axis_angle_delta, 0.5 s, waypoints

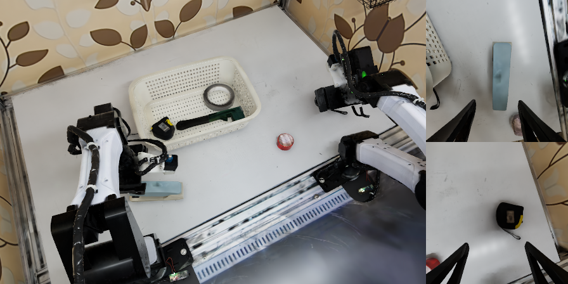R 187 -363 94, 50 -22 -84, -24 -96 12, 89. L 195 243 100, -4 -14 -99, -92 40 -2, 65. Camera -167 217 811, 45 -23 -86, -45 -89 0

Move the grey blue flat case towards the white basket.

right position: 1.4 -3.9 -2.8; rotation: 0.23 -0.67 -0.70 14.8; gripper: 9.2
left position: -0.5 -0.4 -0.1; rotation: -0.33 0.87 -0.36 2.1; gripper: 6.5
